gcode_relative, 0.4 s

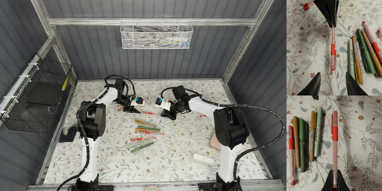R 399 -63 57, 16 59 -79, 96 -29 -2, 8. L 429 77 82, -5 -76 -65, -94 26 -23, 46. Camera -134 61 877, 64 -1 -77, -2 -100 -1

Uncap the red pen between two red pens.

T1 G91 G1 X0.0 Y1.0 Z-0.1 A-0.1 B0.1 C0.0 S3.8
T2 G91 G1 X-5.0 Y-17.4 Z-2.6 A0.0 B0.0 C0.2 S45.5
